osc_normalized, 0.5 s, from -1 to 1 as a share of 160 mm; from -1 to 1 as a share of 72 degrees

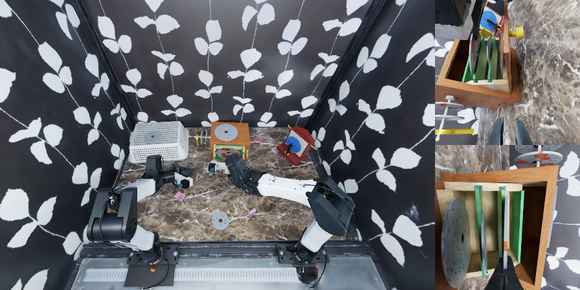R 370 -18 169, 89 15 -43, 44 -2 90, 3. L 319 165 126, 39 -86 -33, -59 4 -81, 13. Camera -122 56 856, 64 -1 -77, -1 -100 1

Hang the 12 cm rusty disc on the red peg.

[-0.286, 0.014, 0.206, 0.007, 0.011, -0.002, 1.00, 0.000, 0.000, 0.000, 0.000, 0.000, 0.000, 0.73]
